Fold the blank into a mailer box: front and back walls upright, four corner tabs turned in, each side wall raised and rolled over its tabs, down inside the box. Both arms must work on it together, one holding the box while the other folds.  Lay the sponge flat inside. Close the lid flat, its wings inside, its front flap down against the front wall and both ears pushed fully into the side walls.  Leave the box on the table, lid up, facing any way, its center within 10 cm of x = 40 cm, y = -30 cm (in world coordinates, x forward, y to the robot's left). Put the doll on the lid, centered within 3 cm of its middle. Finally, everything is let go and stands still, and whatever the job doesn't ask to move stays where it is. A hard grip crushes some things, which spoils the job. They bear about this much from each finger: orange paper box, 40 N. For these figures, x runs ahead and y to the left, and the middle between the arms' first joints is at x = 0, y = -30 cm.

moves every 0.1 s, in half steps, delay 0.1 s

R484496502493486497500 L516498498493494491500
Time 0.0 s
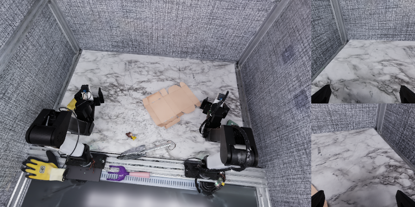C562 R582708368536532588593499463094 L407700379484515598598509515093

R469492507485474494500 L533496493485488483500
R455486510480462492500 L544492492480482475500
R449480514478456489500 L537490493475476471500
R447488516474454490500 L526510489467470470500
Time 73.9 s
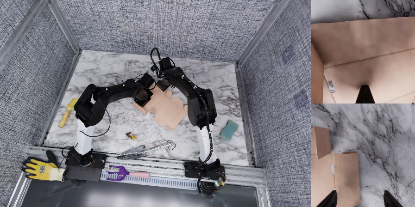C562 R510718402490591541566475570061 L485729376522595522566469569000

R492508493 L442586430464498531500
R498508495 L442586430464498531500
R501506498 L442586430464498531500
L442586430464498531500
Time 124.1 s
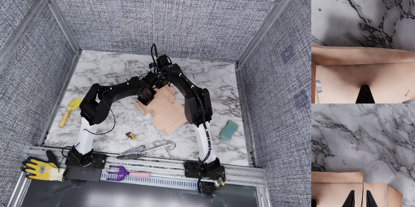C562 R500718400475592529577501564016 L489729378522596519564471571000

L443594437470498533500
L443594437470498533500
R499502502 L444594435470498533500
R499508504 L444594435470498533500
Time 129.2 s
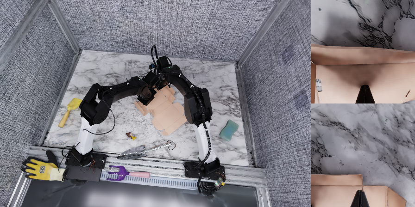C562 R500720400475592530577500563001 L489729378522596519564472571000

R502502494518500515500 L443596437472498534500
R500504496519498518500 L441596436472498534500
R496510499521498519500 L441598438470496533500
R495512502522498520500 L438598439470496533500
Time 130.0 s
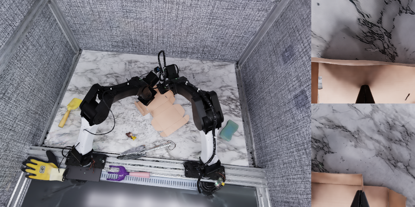C562 R504719397463581546578500563001 L490728377522596519565472571000

R494512504524498520500 L437598441472496534500
R492512503524498520500 L437598441472496534500
R491512505519498516500 L437598441472496534500
R490510509513498511500 L437598441472496534500
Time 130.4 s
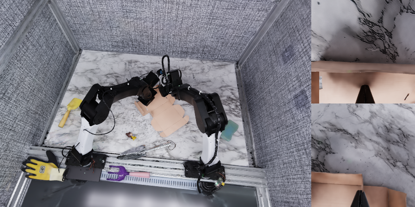C562 R504720396457573553578500563001 L490728377522596519565472571000

R487510510508498507500 L439596442472496534500
R487508510506498507500 L439596442472496534500
R487508510509498506500 L439596442472496534500
R487508510509498506500 L437596441472496534500
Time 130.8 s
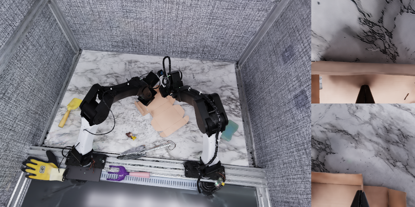C562 R505720396456572554578500563001 L490728377522596519565472571000

R487508510507498505500 L439596442472496534500
R489506511507498505500 L439596442470496533500
R490506509505498504500 L439596442470496533500
R490506509505498504500 L439596442470496533500
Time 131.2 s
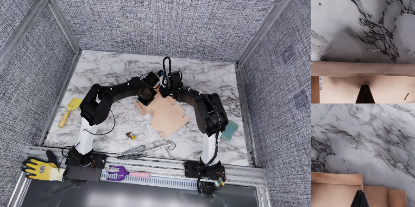C562 R504720396455570555578500563001 L490728377521596519565472571000

R493504508 L441596442470496531500
R497502507 L444596441470496531500
R500500506 L444594439470496531500
R502500505 L446594440471496530500
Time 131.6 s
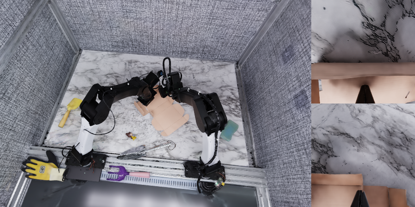C562 R503721397453569555577502564001 L489729377520596519565473571000

R503498503 L446594440469498529500
R503498503 L446594440469498529500
R503498503 L446594440469498529500
R503498503 L446594440469498529500
R503498503 L446594440469498529500
R503498503 L446594440469498529500
R503498503 L446594440469498529500
R503498503 L446594440469498529500
R503498503 L446594440469498529500
R503498503 L446594440469498529500
R503500503 L446594440469498529500
R502500501500500500505 L446594440469498529500
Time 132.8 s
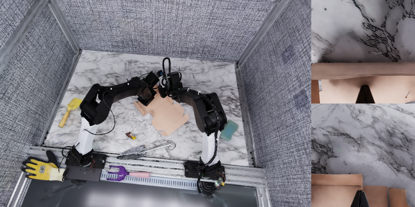C562 R503721397453568556577501564001 L489729377519596519564473571000

R500500500500500500505 L446594440469498529500
R500500500500500500505 L446594440469498529500
R500500500500500500505 L446594440469498529500
L446594440469498529500
L446594440469498529500
R501502496 L446594440469498529500
R501504496 L446594440469498529500
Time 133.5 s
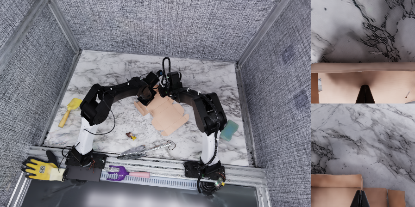C562 R502720397453567557577500564001 L489729377520596519564473571000

R501504496 L446594440469498529500
R502504494 L446594440469498529500
R501504496 L446594440469498529500
R501504496 L446594440469498529500
R501504496 L446594440469498529500
R500504496 L446594440469498529500
R500504496 L446594440469498529500
R500504496 L446594440469498529500
R501504496 L446594440469498529500
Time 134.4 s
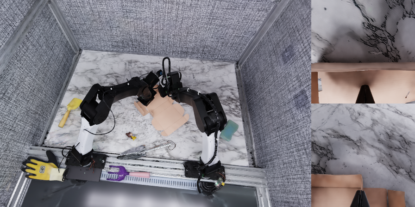C562 R502720397453568557577500564001 L489729377520596519564473571000

R501504496 L446594440469498529500
R500504496 L446594440469498529500
R500504496 L446594440469498529500
R500504496 L446594440469498529500
R501504496 L446594440469498529500
R501504496 L446594440469498529500
R501504496 L446594440469498529500
R500504496 L446594440471498530500
R500504496 L446594440469498529500
R500504496 L446594440469498529500
R502506494 L446594440469498529500
R506508491 L446594440469498529500
R507510488 L446594440469498529500
R508512484 L446594440469498529500
R509512482 L446594440471498530500
R510516480 L446594440469498529500
R509518478 L446594440469498529500
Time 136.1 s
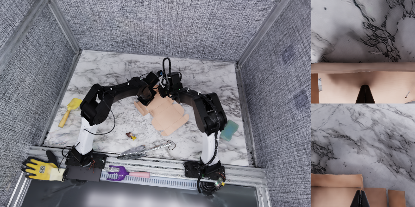C562 R502720397452567557577500564001 L489729377520596519564473571000

R511520477 L446594440469498529500
R511520477 L446594440469498529500
R511520477493498497500 L446594440471498530500
R511518478493498497500 L446594440469498529500
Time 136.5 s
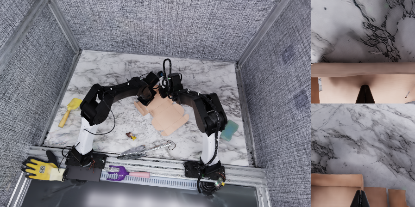C562 R503721397452565558577500564001 L489729377520596519564473571000

R511518478493498497500 L446594440469498529500
R509518478493500497500 L446594440469498529500
R509518478493500497500 L446594440471498530500
R507516481493500495500 L446594440469498529500
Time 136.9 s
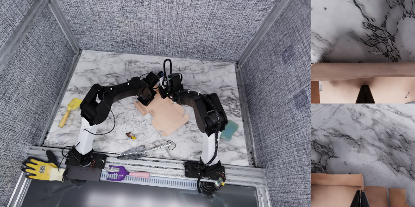C562 R503721396451565558577500564002 L489729377520596519564473571000

R507514483493500495500 L446594440471498530500
R504510489495500496500 L446594440471498530500
R506506491 L446594440471498530500
R502504494 L445594442471498530500
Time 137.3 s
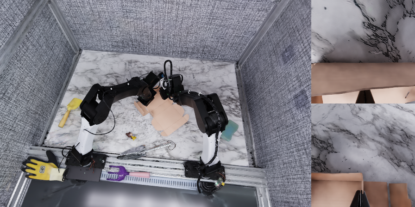C562 R504722395452567557577501564002 L489729377520596519564473571000

R501502496 L445594442471498530500
L445594442471498530500
L445594442471498530500
L445594442471498530500
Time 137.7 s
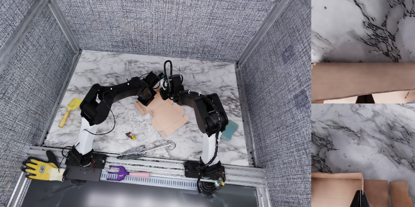C562 R505723394453568556577501564002 L489729377520596519564473571000

L445594442471498530500
L445594442471498530500
R499498504 L445594442471498530500
R499496504 L445594442471498530500
R496500505 L445594442471498530500
R495504507 L445594442471498530500
R495504507 L445594442471498530500
R495504507 L445594442471498530500
R495504507 L445594442471498530500
R495504507 L445594442471498530500
R494502509 L445594442471498530500
R491500512 L445594442471498530500
R491500512501500503514 L445594442471498530500
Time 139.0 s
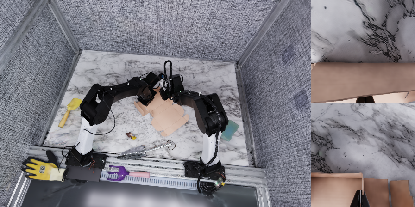C562 R505723394453569556577501564002 L489729377520596519564473571000

R491500512501500503514 L445594442471498530500
R493500512501500503509 L445594442471498530500
R496500516 L445594442471498530500
R496500516 L445594442471498530500
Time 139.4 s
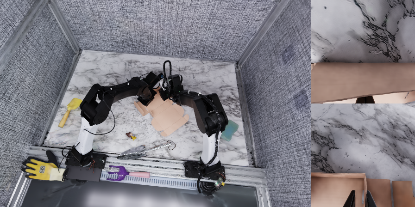C562 R504723393453569555577501564014 L489729377520596519564473571000

R499500513 L445594442471498530500
R502482505 L445594442471498530500
R505464504504504501500 L445594442471498530500
R506448502504506501500 L445594442471498530500
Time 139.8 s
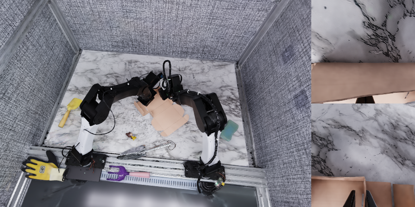C562 R504724394453569555576501564014 L489729377520596519564473571000

R508434501504508500500 L445594442471498530500
R510416502506508500506 L445594442471498530500
R509408504508510501506 L445594442471498530500
R507426503506508500500 L445594442471498530500
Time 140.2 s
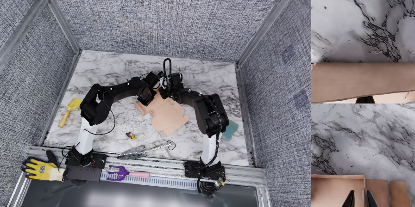C562 R504721394454570554577502563016 L489729377520596519564473571000

R506452500504506500500 L445594442471498530500
R523472481511504504508 L445594442471498530500
R539480462517504511508 L445594442471498530500
R553478448526504517511 L445594442471498530500
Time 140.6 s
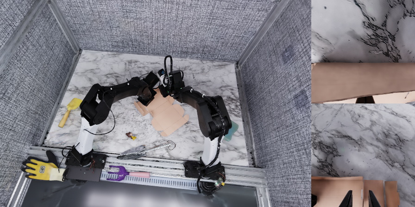C562 R505716392454569556578502562023 L489729377520596519564473571000

R554464457534504522508 L445594442471498530500
R536450486533504519505 L445594442471498530500
R526444493535502520508 L445594442471498530500
R520444493535500520508 L445594442471498530500
